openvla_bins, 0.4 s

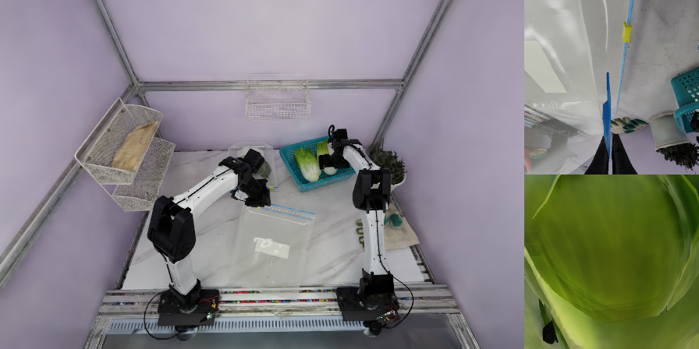R 339 -41 1113, 0 29 96, 100 -3 1, 88. L 20 107 836, 49 55 68, 24 -83 50, 3. Camera 874, -1 -65 -76

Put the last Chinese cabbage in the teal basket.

128 128 128 128 128 126 243 112 146 155 117 115 114 0
